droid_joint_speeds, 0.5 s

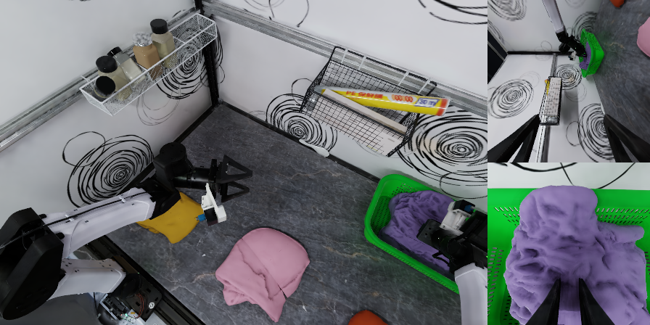R joints -6 140 120 -32 -3 -4, 622 -355 78, 62 -1 -78, 0 -100 1, 27. L joints -3 82 41 34 57 95, 368 149 251, 51 -86 -6, -4 5 -100, 92. Camera 148 5 766, 44 30 -85, 56 -83 0

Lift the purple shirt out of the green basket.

[0.01, 0.00, 0.00, 0.00, 0.02, 0.02, 0.85, 0.00, 0.00, 0.00, 0.00, 0.00, 0.00, 0.00]
